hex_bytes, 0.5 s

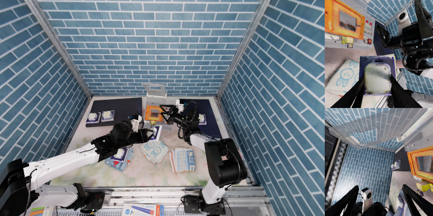R 4 559 448, -85 -7 52, 5 98 21, 93. L -62 602 324, 71 49 51, 67 -70 -26, 50. Camera 800, 1 77 64, 100 -1 0

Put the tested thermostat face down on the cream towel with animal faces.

7F87EF80A80B7EE7FD0015F875898DBC36EAA8CE96
